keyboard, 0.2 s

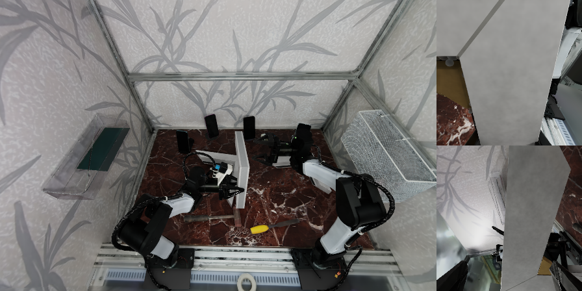R 143 613 454, -100 0 0, 0 97 -26, 85. L 73 685 323, 100 3 -1, 0 -33 -95, 41. Camera 892, -2 79 62, 100 3 0

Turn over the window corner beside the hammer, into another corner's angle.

L> x15
